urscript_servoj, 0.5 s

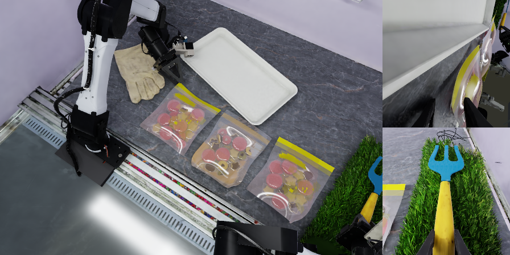R joints -67 43 14 -28 -48 -48, 182 -417 74, 83 -6 -56, -8 -100 -1, 24. L joints 9 133 86 -79 50 45, 316 222 24, -26 -82 -51, -17 -49 86, 36. Camera -89 -78 712, 37 22 -90, 53 -85 1
servoj([-1.1741, 0.7443, 0.2489, -0.4875, -0.8378, -0.8388]) # right
rq_move(189) # right
servoj([0.1575, 2.3291, 1.5038, -1.3849, 0.8700, 0.7836]) # left
rq_move(156) # left

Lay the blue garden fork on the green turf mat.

servoj([-1.1710, 0.7670, 0.2064, -0.4271, -0.8404, -0.8482]) # right
rq_move(211) # right
servoj([0.1127, 2.2855, 1.4443, -1.2688, 0.9086, 0.7102]) # left
rq_move(171) # left
